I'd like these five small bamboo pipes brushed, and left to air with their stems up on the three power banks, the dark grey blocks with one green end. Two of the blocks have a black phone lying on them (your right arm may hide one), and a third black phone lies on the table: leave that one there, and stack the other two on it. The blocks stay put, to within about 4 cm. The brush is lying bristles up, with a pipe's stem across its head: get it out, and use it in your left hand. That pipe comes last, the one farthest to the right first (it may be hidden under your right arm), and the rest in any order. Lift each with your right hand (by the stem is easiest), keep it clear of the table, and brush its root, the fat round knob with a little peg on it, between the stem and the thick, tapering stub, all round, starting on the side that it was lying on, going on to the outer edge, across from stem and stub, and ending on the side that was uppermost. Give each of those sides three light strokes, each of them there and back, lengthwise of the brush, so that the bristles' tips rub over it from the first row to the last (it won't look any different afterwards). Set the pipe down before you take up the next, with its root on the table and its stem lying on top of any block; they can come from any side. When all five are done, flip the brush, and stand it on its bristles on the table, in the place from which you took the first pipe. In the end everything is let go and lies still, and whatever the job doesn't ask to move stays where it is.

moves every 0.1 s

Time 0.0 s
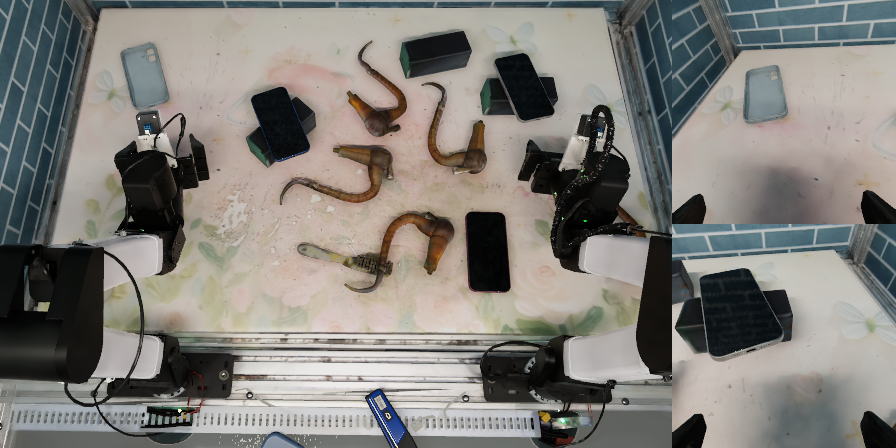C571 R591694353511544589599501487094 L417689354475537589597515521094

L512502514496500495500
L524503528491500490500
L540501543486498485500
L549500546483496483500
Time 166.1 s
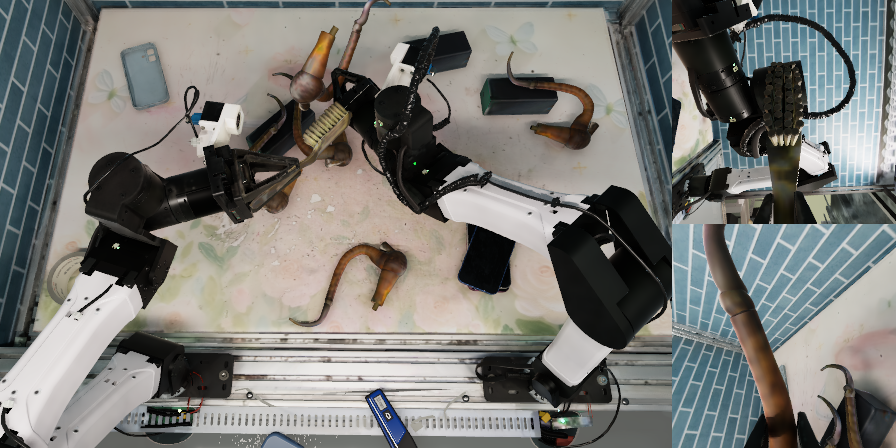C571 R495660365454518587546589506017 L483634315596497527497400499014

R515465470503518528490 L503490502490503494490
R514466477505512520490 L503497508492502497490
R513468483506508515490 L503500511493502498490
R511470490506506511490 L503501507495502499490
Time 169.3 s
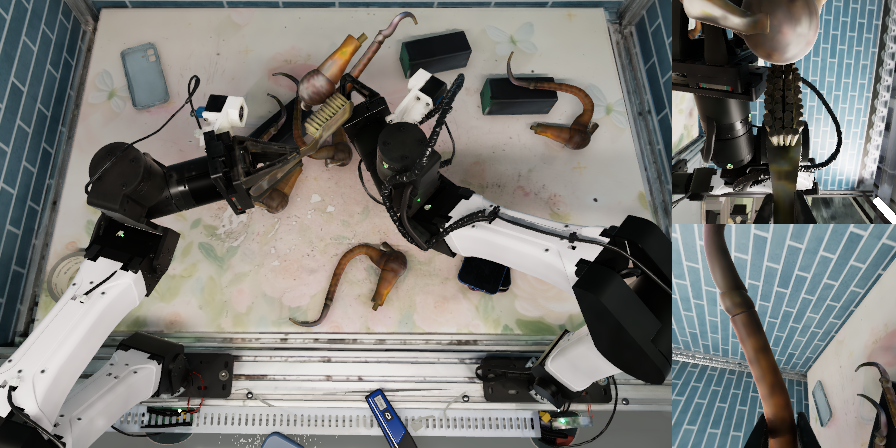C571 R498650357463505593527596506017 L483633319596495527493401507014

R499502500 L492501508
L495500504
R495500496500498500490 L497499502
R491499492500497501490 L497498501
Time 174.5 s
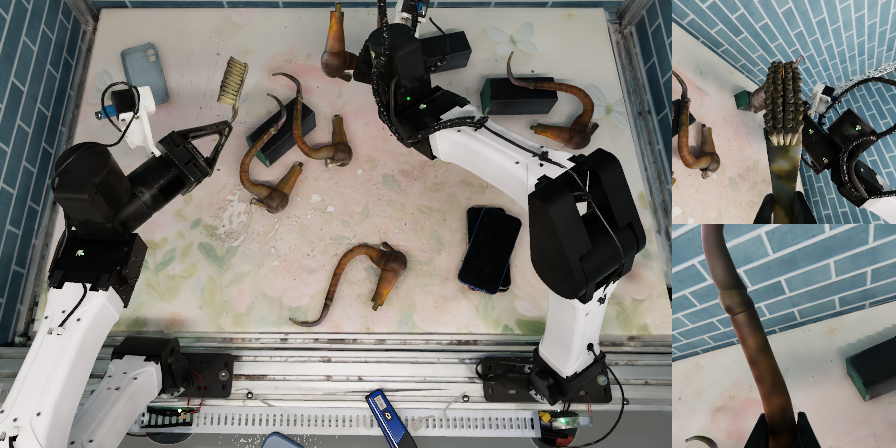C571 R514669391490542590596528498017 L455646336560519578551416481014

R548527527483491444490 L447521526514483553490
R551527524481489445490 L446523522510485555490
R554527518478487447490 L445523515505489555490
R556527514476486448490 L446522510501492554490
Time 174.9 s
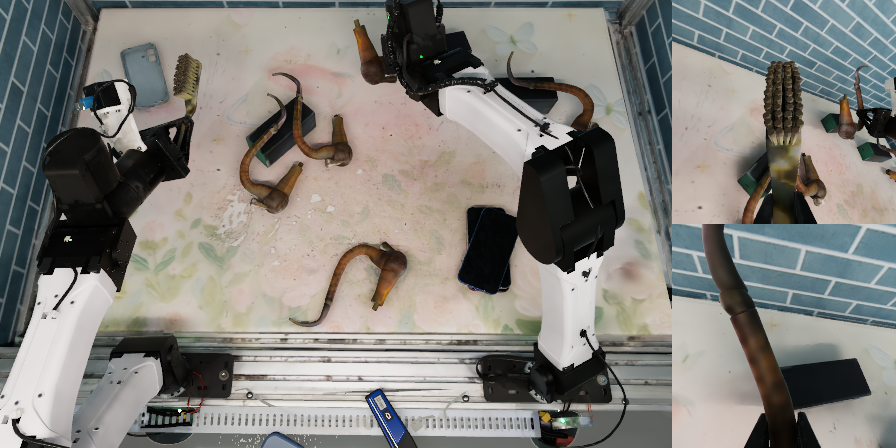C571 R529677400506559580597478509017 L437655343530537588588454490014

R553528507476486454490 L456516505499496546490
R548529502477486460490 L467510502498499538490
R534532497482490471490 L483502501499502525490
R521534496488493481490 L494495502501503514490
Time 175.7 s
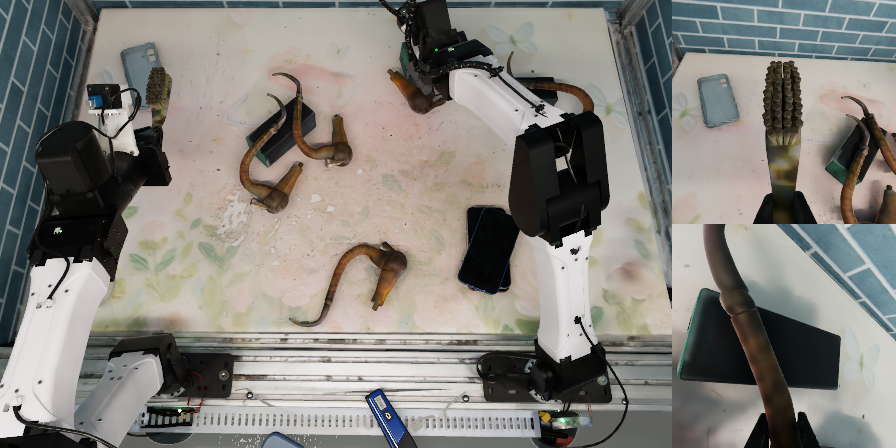C571 R544696401522573565577446535017 L425661344509549587599491495014

R503511502 L505490503503503500490
R502507503502502499490 L505494502502503499490
R501504502502502500490 L505497501
R502504500 L505498501
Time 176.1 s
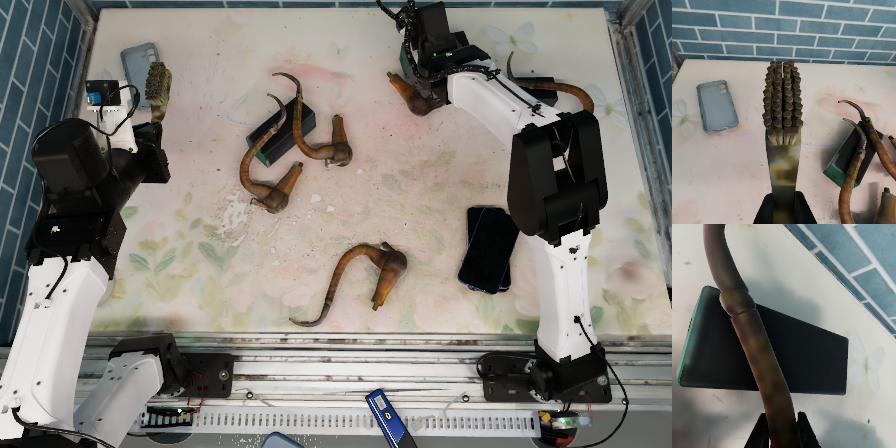C571 R544698402521572566577446535017 L425659344510547587599492493014

R503504500 L503498501
R503502500 L502498501
R503501500 L501498501
R503501500 L501498501
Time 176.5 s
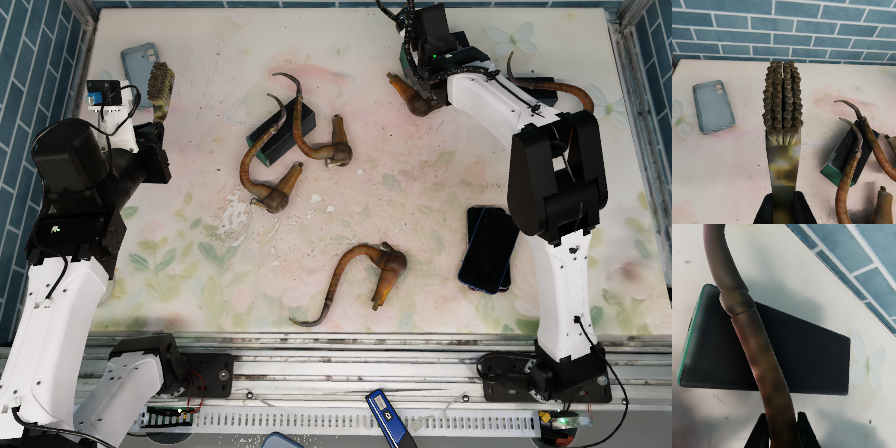C571 R544698402521572566577446534017 L426659344512547587599491492014

R503501500 L500498501
R502502500 L500498501
R502502499
R501502499
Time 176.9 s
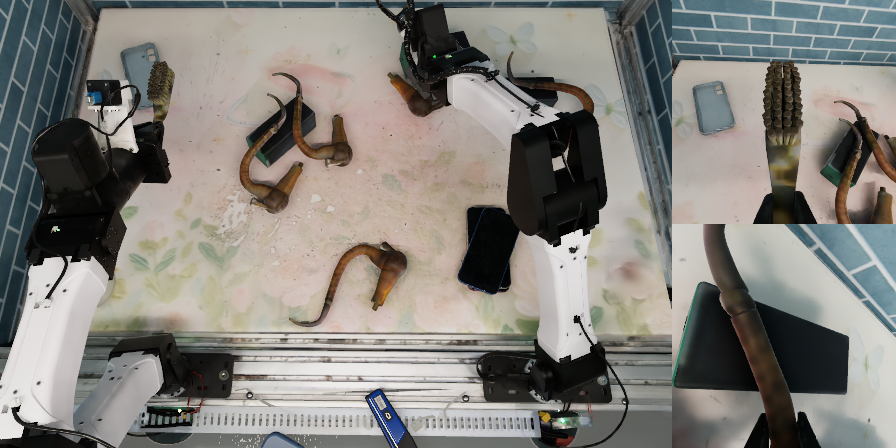C571 R544698402523572566577445533017 L426659344512547588599491492014

hold
hold
hold
hold
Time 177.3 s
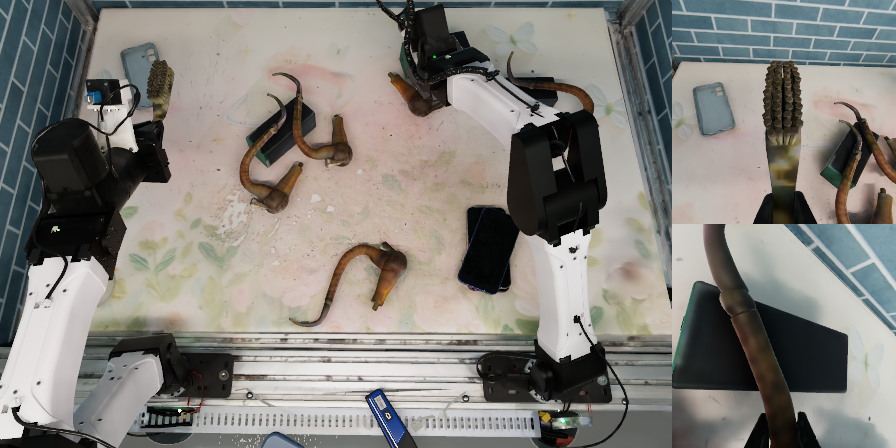C571 R544698401523572566577445533017 L426659344512547588599491492014

hold
R500500500500500499524
R500500500500500499524
R500500500500500500519
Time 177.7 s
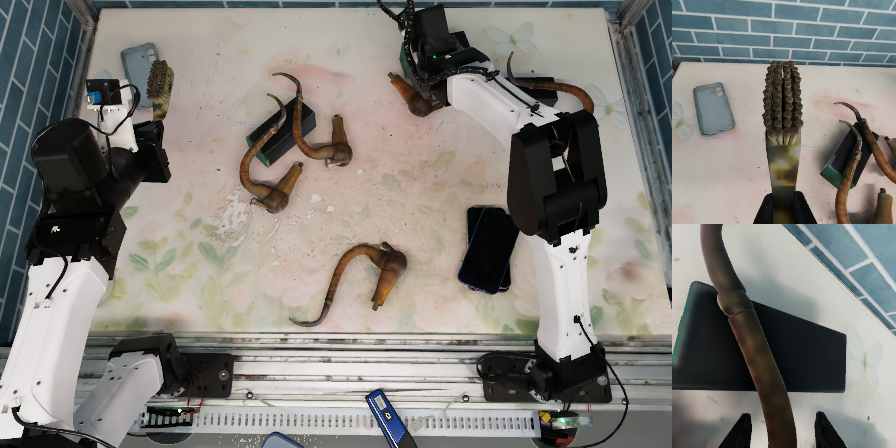C571 R545698402524571566577445532039 L426659344512547588599491492014

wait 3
R498494494
R496488489
R492475482498499500500
R488458477
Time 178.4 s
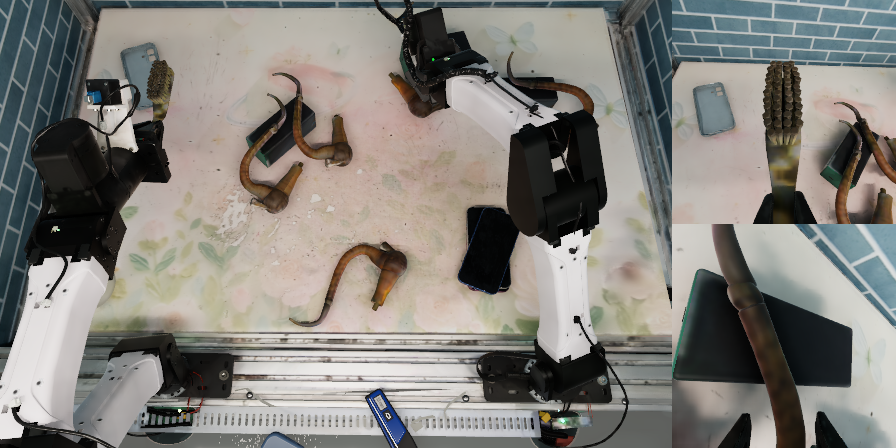C571 R544699399524573564577445533039 L426659344512547588599491492014

R475451466495493497500
R466447459492488496500
R454461446487480492500
R447475437482474489500
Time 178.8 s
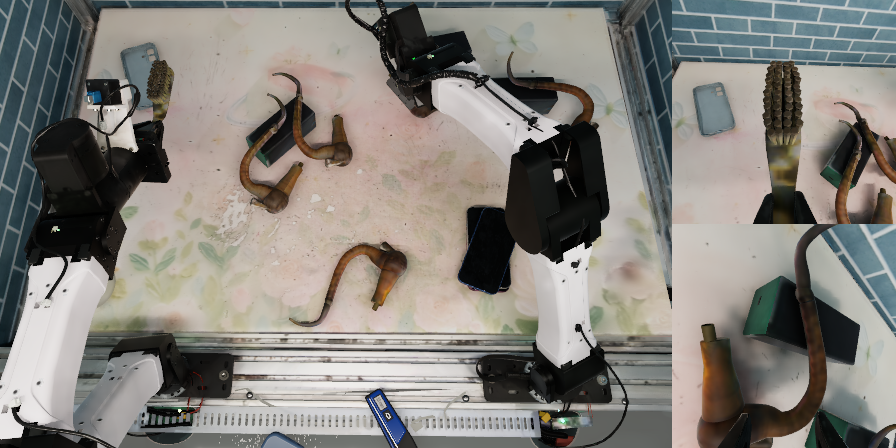C571 R532691388520577560569445547039 L426659344512547588599491492014

R446488426477469487500
R448494420474467486500
R456492416474466486500
R462488413474466486500
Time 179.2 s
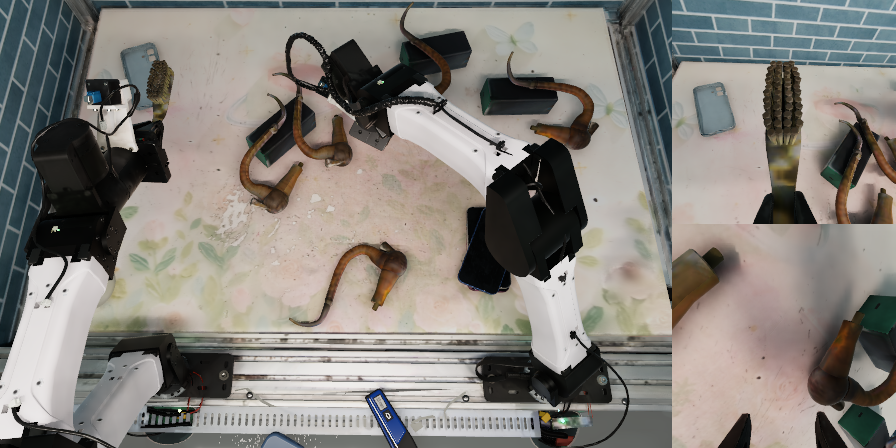C571 R514694365516588545541452578039 L426659344511547588599491492014

R471484411475466486500
R477481409474466485500
R485479407474466484500
R492477406474466484500
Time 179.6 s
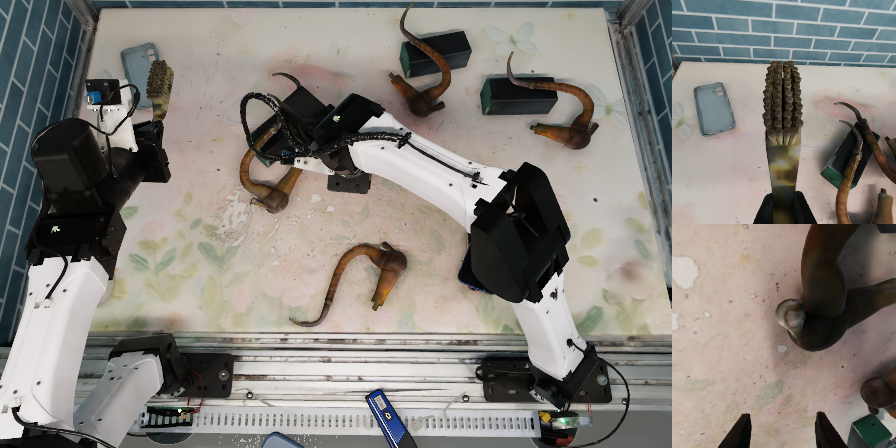C571 R502694340517594530506469595039 L426659344511547588599491492014

R501475408474468483500
R508473411475469483500
R513473426478474485500
R516474440481479487500
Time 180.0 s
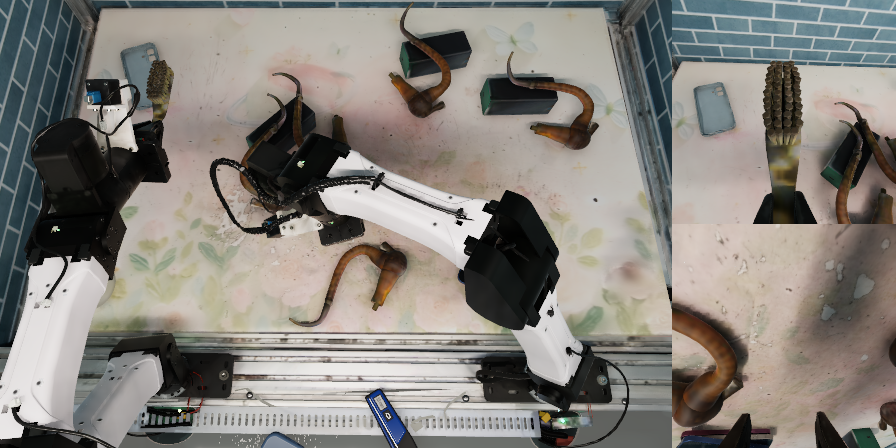C571 R499692317524596517474489596039 L426659344511547588599491492014

R517476461486487491500
R516478476490493494500
R515480485493496497500
R513481487494497498500
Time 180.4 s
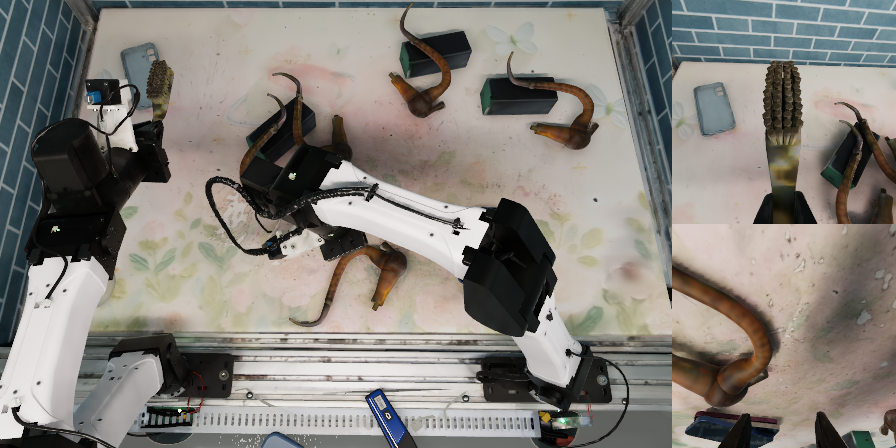C571 R500691312527595513468496595039 L426659344511547588599491492014

R512482488495497498500
R512482488495497498500
R512484490495498498500
R510489492496499498500
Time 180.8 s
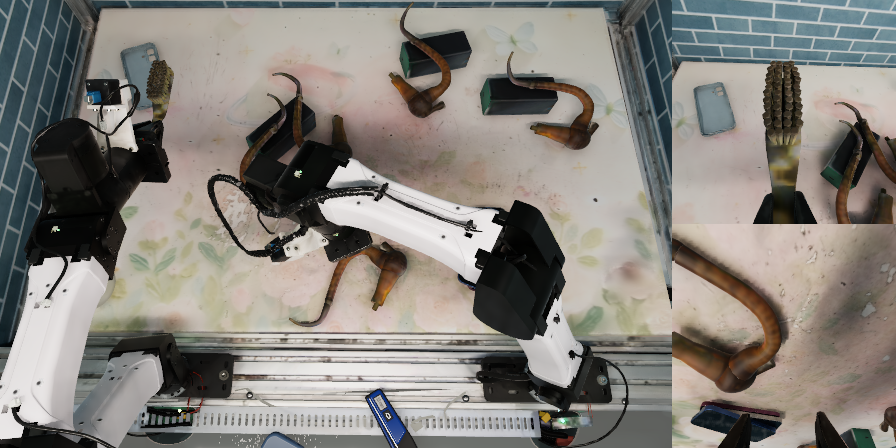C571 R501686310526596511466498594039 L426659344511547588599491492014

R507495495497499498500
R504500498
R502501500
hold
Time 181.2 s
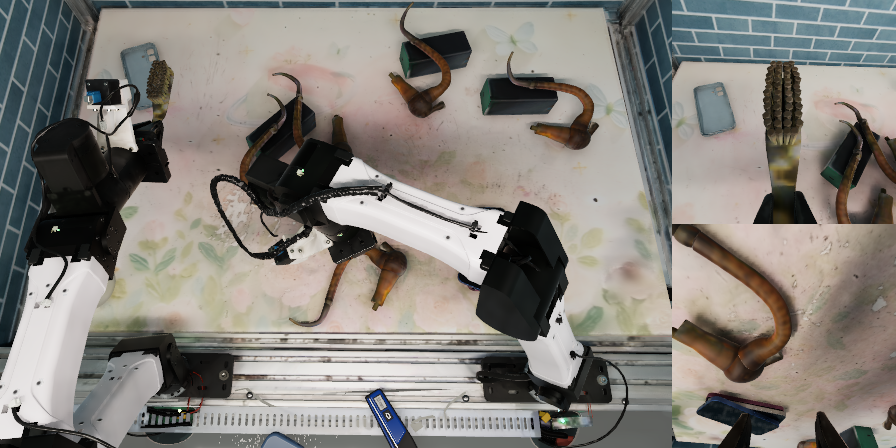C571 R503685309528596510465501594039 L426659344511547588599491492014

R500502501
R499502501
R499502501
R499502501
R499502501
R499502500
R499502500
R499502500
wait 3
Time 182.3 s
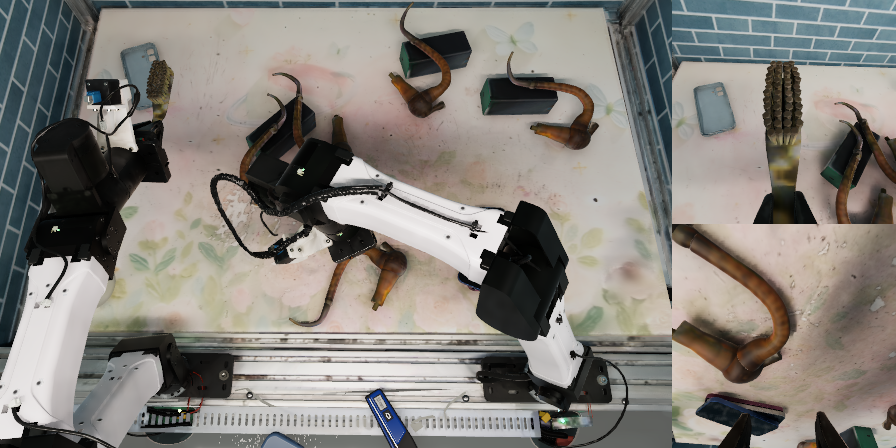C571 R503685309527596510465500594039 L426659344511547588599491492014

hold
hold
R500515500
R500528500
R500542500500501499500
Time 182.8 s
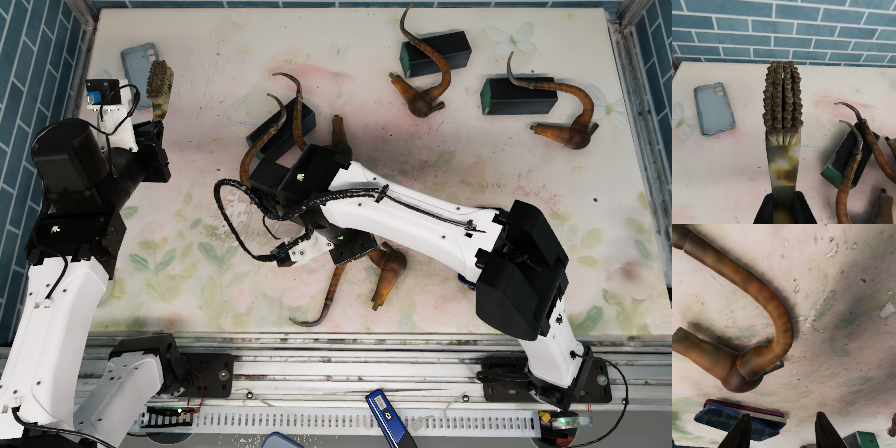C571 R504690309529595509465502594039 L426659344511547588599491492014

R498548501
R496547503
R495545503
R494539503501501501493
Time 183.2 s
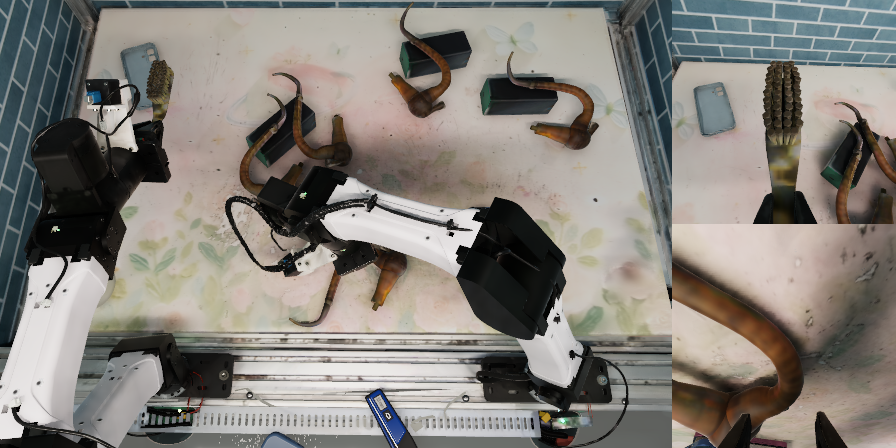C571 R504702308529595509465501594038 L426659344511547588599491492014

R495533503501501501493
R496525502
R498520501
R499515501
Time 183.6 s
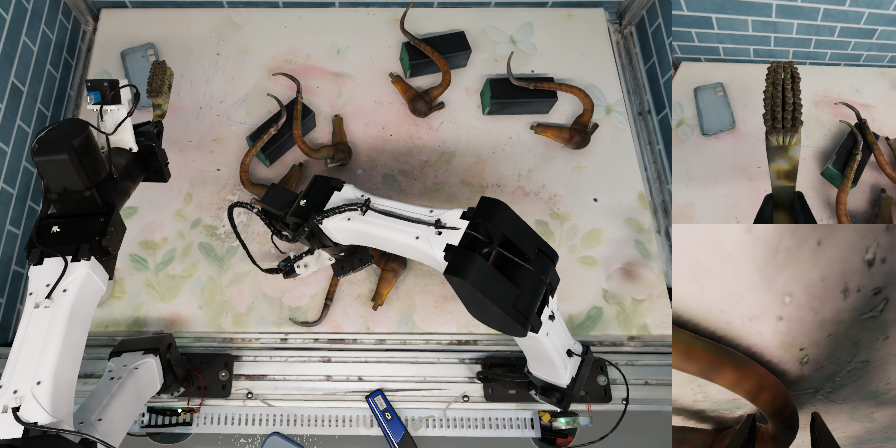C571 R503708309527596511465499594033 L426659344511547588599491492014

R500512500
R502511499
R503510498
R503510498499501497500
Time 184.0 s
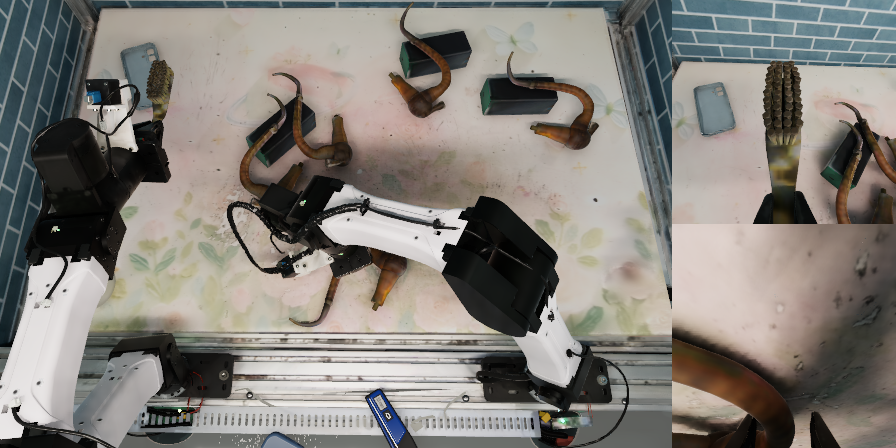C571 R502708309526596511465499594033 L426659344511547588599491492014

R503509498499501497500
R503508498
R502504499
hold
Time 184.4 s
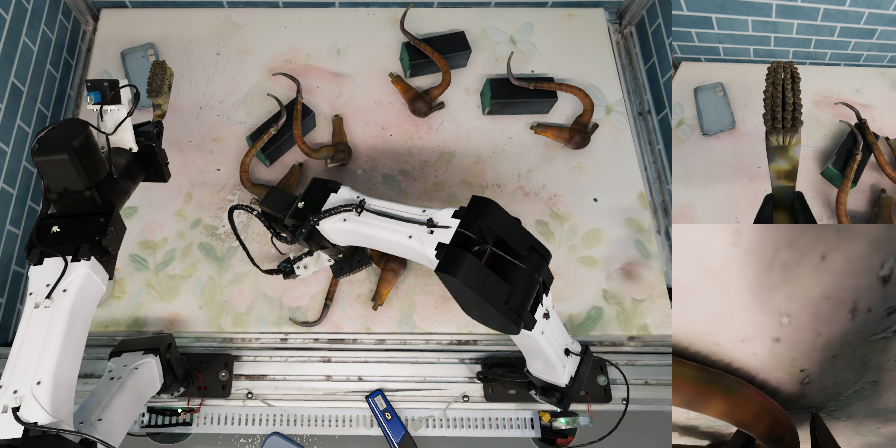C571 R503710309528596510466500594033 L426659344511547588599491492014

hold
R501501499499500500467
R501501499499500500467
R501501500500500500481
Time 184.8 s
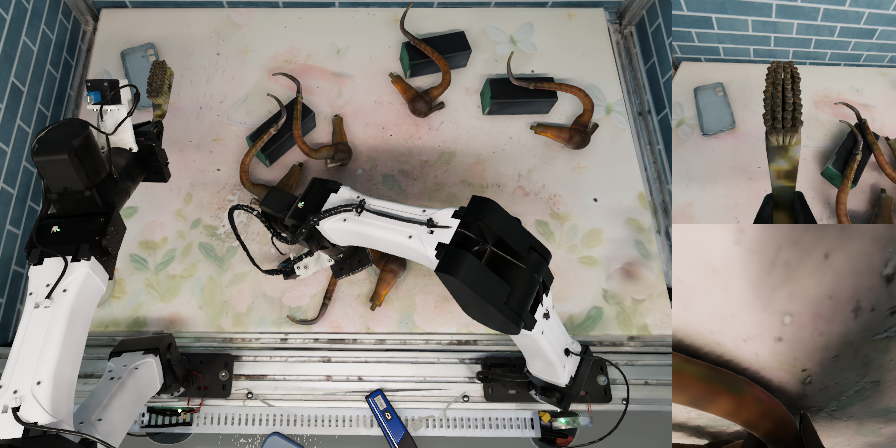C571 R503710309528595510466500594020 L426659344511547588599491492014

R501501500500500500481
R501501500500500500481
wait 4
R500491500
R500481500
R500463501
R499445502501502501490
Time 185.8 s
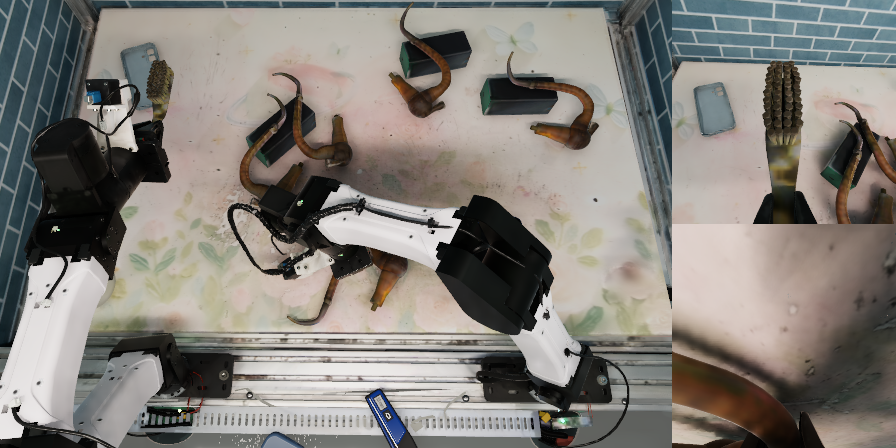C571 R503708309529595509466502594020 L426659344511547588599491492014

R500435510503509504490
R505431514504516507490
R512439523506528511490
R515446530509537515490
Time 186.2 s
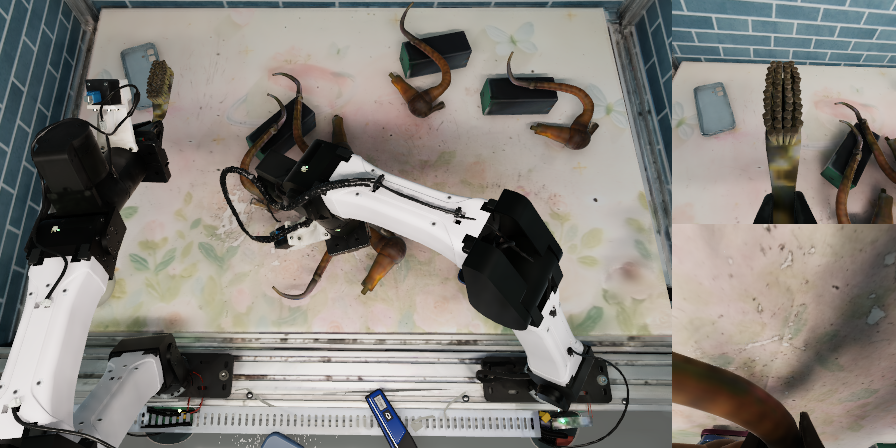C571 R503695315524597508484496599020 L426659344511547588599491492014

R515454536510543518490 L516510506500505506490
R512458539511546520490 L533519512500511511490
R509458541512548522490 L555532514502518518490
R507456543513549524490 L563542513503521522490
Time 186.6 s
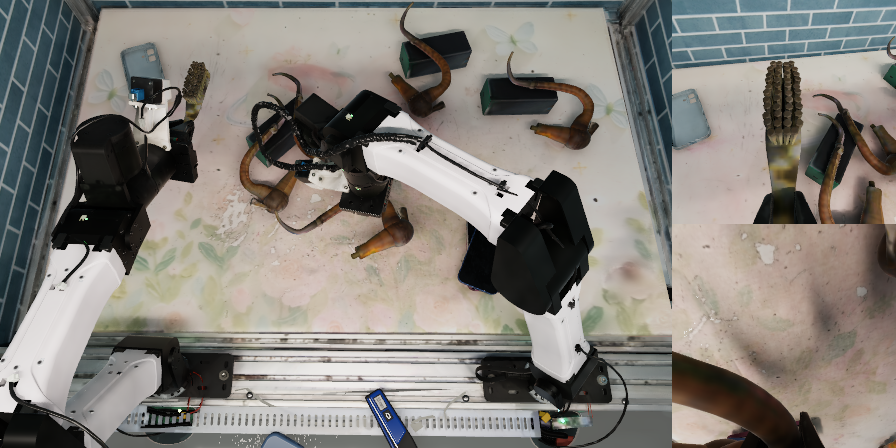C571 R511689327516599506531489594020 L440665347520549585597500477014

R508453544514549525490 L568545505506522525490
R509450546515549526490 L569539501510522526490
R511448546515548526490 L569534491514522526490
R511446547516548526490 L568532485516521526490
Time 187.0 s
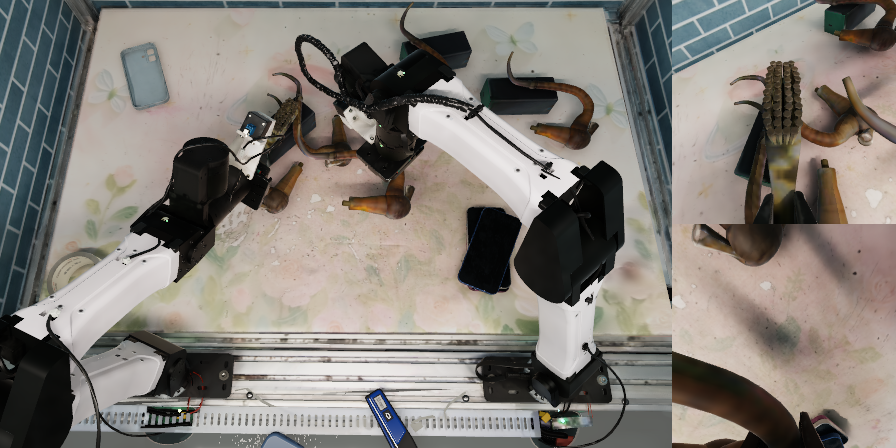C571 R518682340504599511575490566020 L467681343534552578583523449014

R508452544515542525490 L561529477517520524490
R505458541514538523490 L555527473518519522490
R495472535513526519490 L538519477516514517490
R487482532512517516490 L525512482514510513490
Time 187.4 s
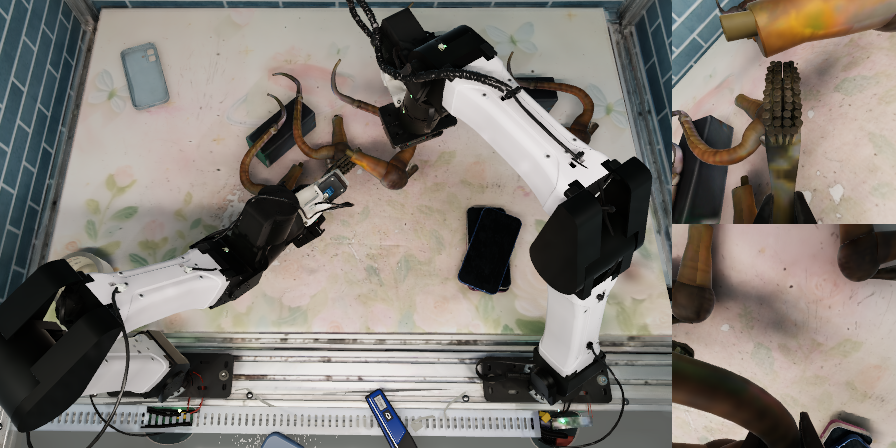C571 R523679350496598518594497534020 L487691332543551575560546434014

R482488526511509512490 L509503493511504508490
R481494521509505509490 L499499500508500504490
R485495516507502507490 L494501502505498503490
R488495513506501505490 L494504501502498503490
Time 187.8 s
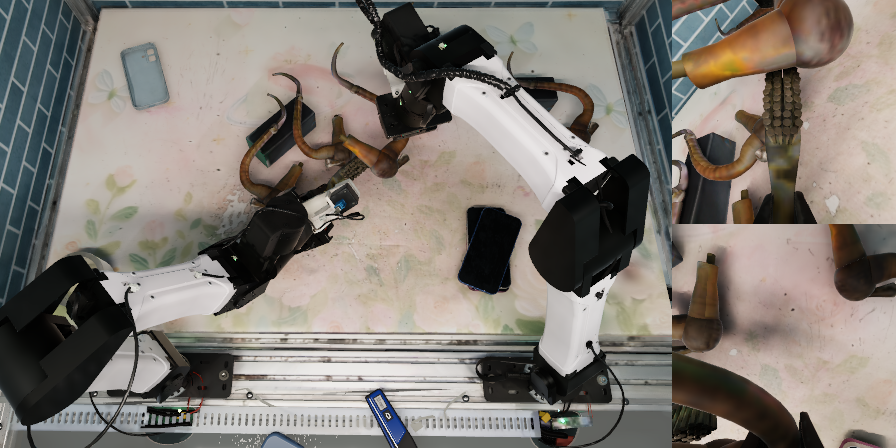C571 R521680354492597522596501528020 L490689331544546577557552437014

R490492510505500505490 L494507499501499503490
R491489509506500504490 L494508499500499503490
R491489509506500504490 L495508498
R491489509506500504490 L497505499
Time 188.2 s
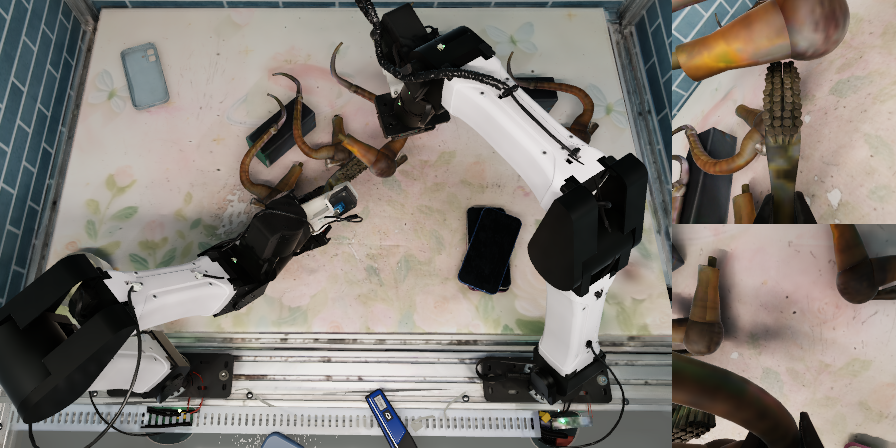C571 R520680355491597523596502528020 L489691331542547578556554437014

R492489507505500504490 L498501500
R494490505504500503490
R495491503503500502490
R497492502
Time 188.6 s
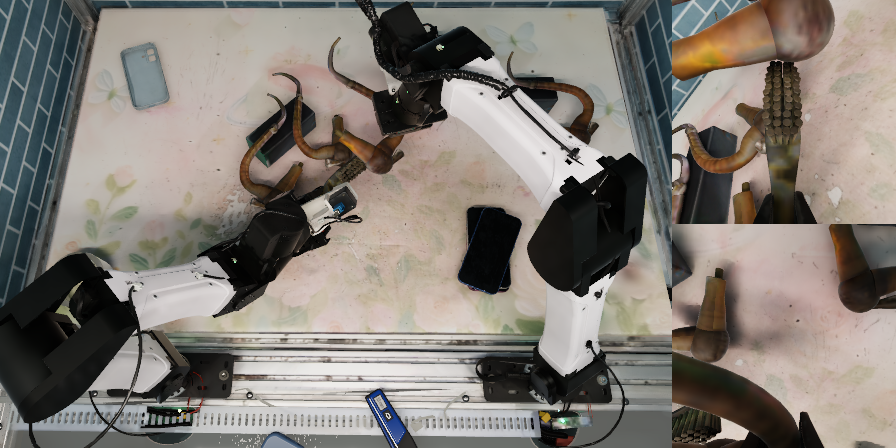C571 R519679356490596526596503528020 L488691331542547578556554437014

R498492502
R499492502
R500493502
R500495501
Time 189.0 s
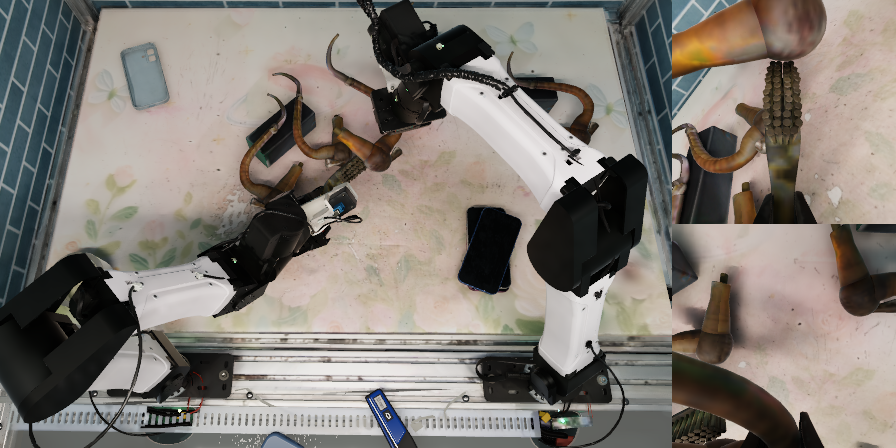C571 R518678356489596527596503528020 L488691331542547578556554437014

R501497500
R501497500
R501498499
R501498499
R501498499
R501498499
R501498499
R501498499
R501498499
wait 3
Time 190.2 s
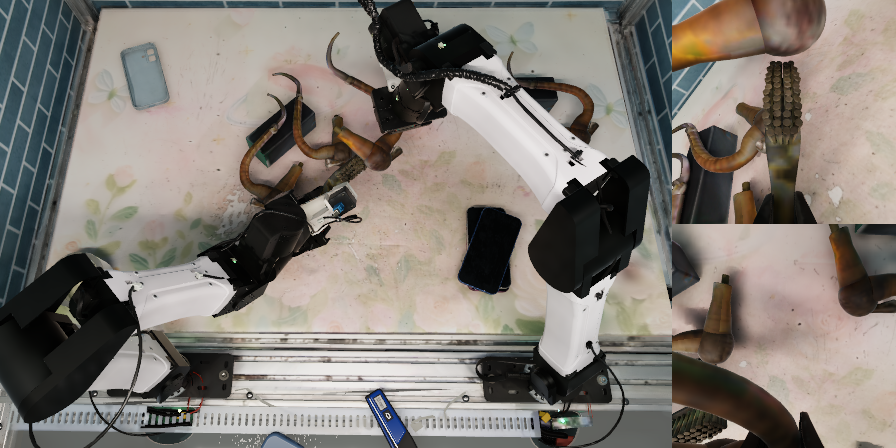C571 R518677356489596527596503528020 L488691331542547578556554437014

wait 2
L505498499501501499490
L509497498501502498490
L511493497
L511490496
L509490497
L507490499
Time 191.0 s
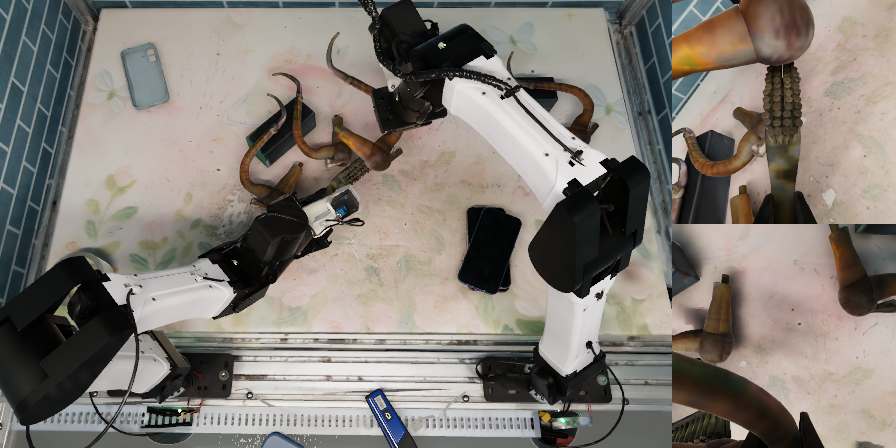C571 R518677356489596527596503528020 L490690330543546577555554437014

R495501497500498500490 L505492501
R490501494 L505494501
R478501485500493500490 L505494501
R467501477500490500490 L505493502
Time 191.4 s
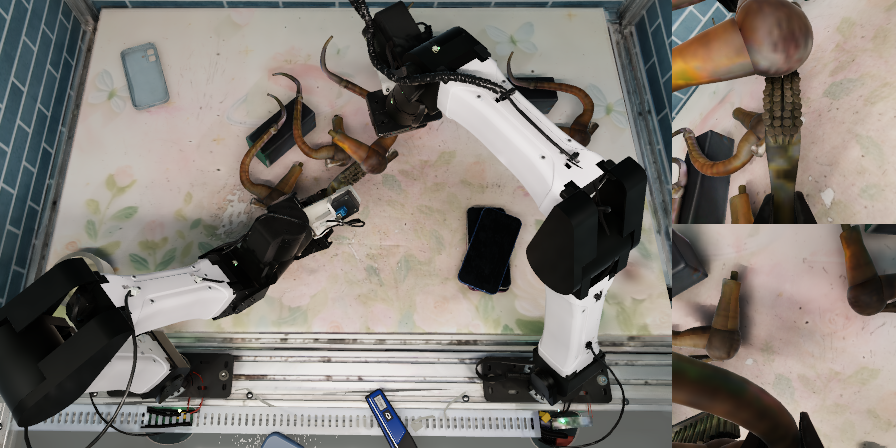C571 R515677354488596527595503531020 L490690329543546577555554436014

R467501477500490500490 L504493503
R472501480500491500490 L503493503
R492501494500497500490 L502495501
R508501506500502500490 L502496500
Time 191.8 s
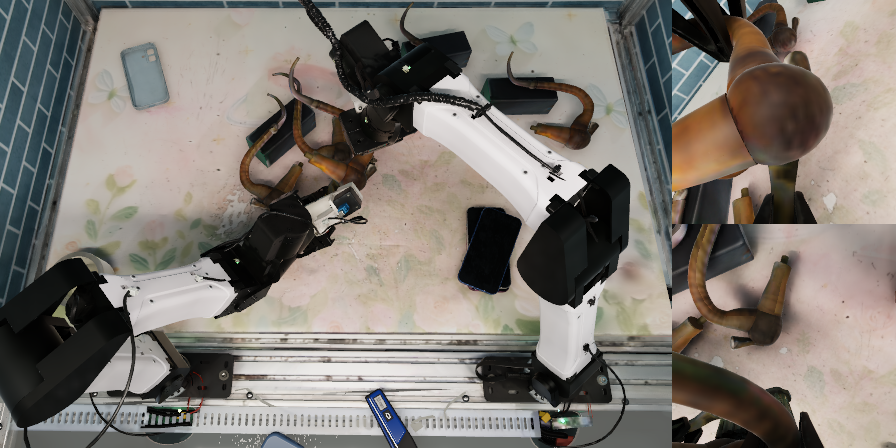C571 R506677348485596525592504540020 L490689330543546578556554437014

R524501518500507500490 L502497500
R536501526500510499490 L502498500
R536501525500510499490 L502498500
R530501521501508499490 L502498500
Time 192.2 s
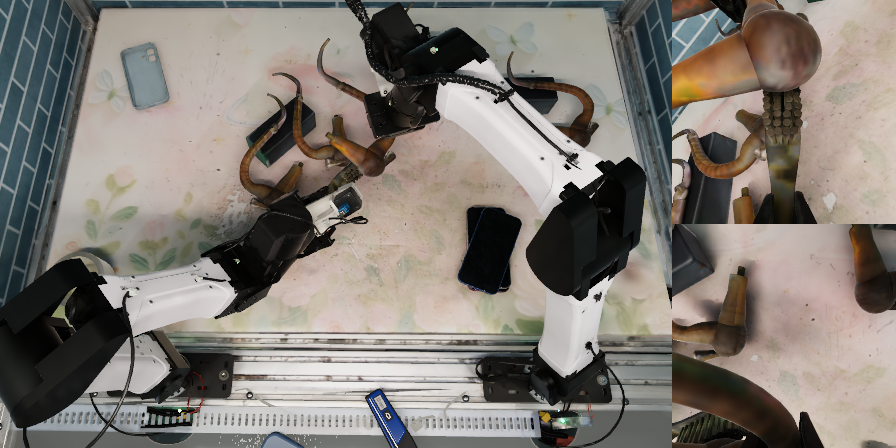C571 R517677355487596526595505530020 L490689330542546578556554437014

R508501507501502499490 L501498500
R492501497501497499490 L501498500
R475501485501492499490 L501498500
R464501478501489499490 L501498500
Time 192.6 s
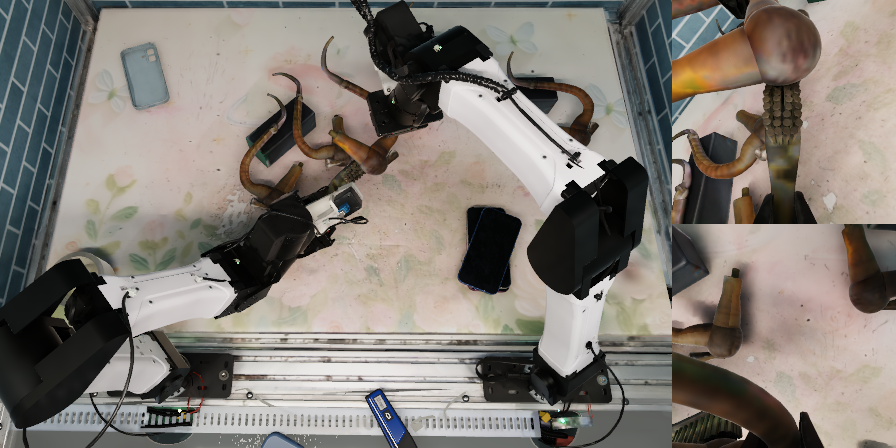C571 R515677353487596525595504532020 L490689330542546578556554438014

R466501478501490499490 L501498500
R473501482501492500490 L501498500
R493501498501498500490
R508501509501503500490
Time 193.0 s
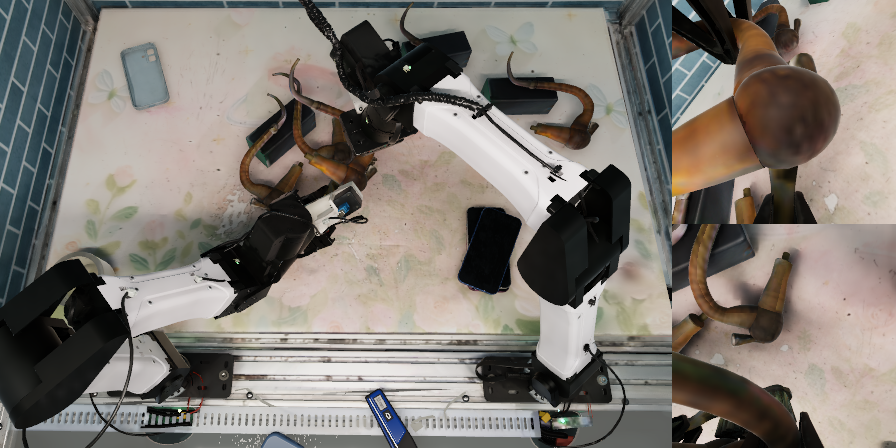C571 R506677347485596524592505540020 L490689330542546578557554438014

R524501521501507500490
R535502528501511499490
R535502527502510499490
R529501523502509499490
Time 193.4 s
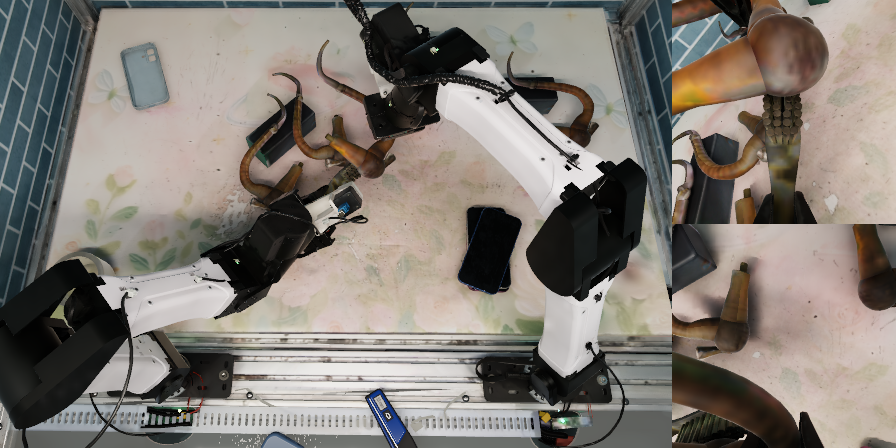C571 R516677354487596525595505530020 L490688330543545578557554438014

R509502510502503499490
R494502500502498499490
R476502489502493499490
R465502481502490499490
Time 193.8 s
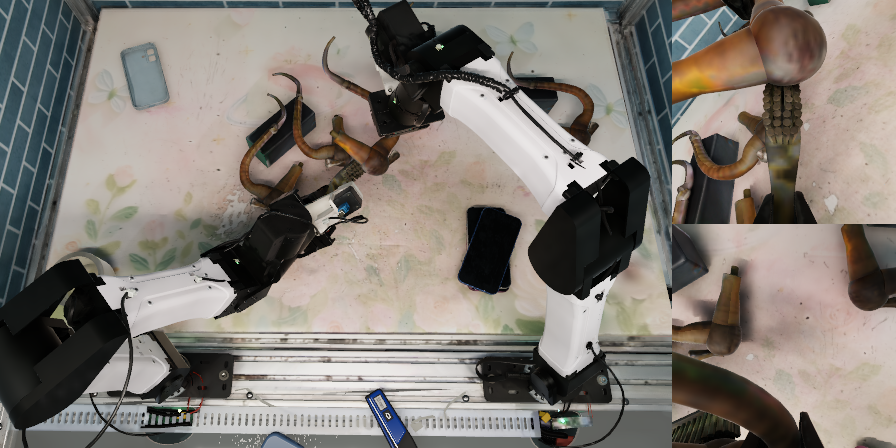C571 R515677353487596525595505531020 L490688330543545578557554438014

R465502480502490499490
R471502483502492500490
R492502499502498500490
R507502510502503500490 L500500499
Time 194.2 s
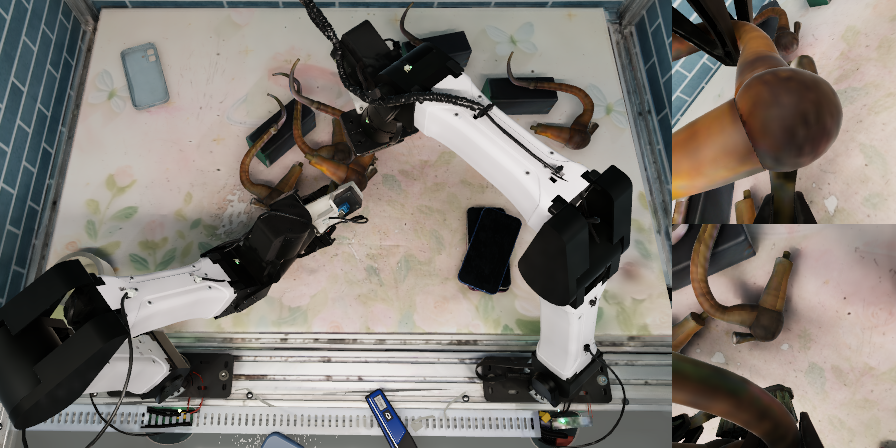C571 R506677347485596524591505540020 L491688330543545578557554438014

R524503522501508499490
R535503529501511499490
R535503528502511499490
R530503524502509499490
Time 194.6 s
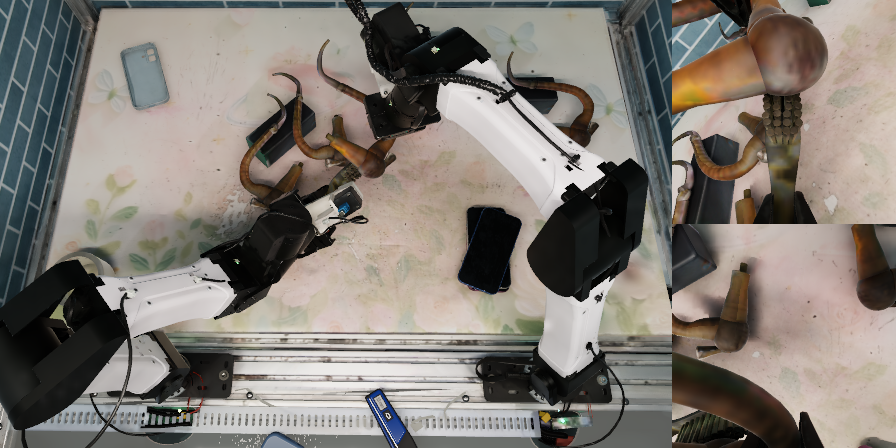C571 R517677354487596525595505530020 L491688330543545578557554438014

R514503509499501499490 L502503502500500495490
R502504497496495500490 L504505504500501491490
R492500487490483504490 L507513499492501481490
R488497480485474508490 L510520493485501474490
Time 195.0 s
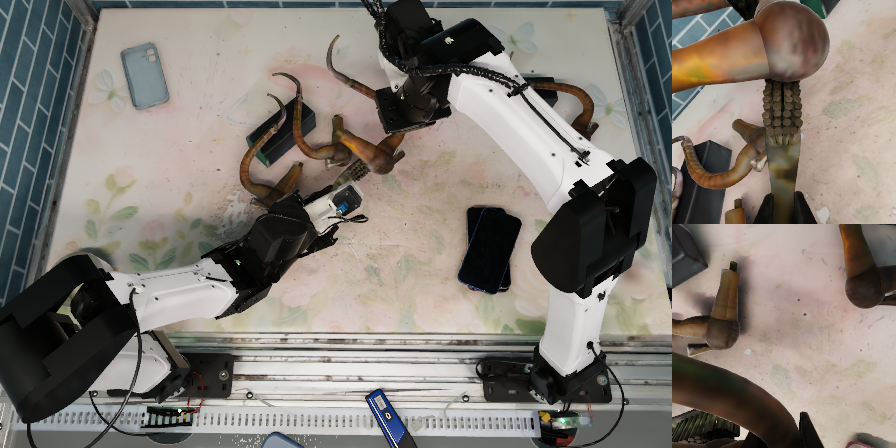C571 R518674353484596522593508535020 L493688330549542577561546436014

R481496481482466515490 L512523482475501468490
R478503483480462519490 L514525472468502465490
R475513484480460523490 L517520465463502463490
R472517483481459527490 L518515462459503463490
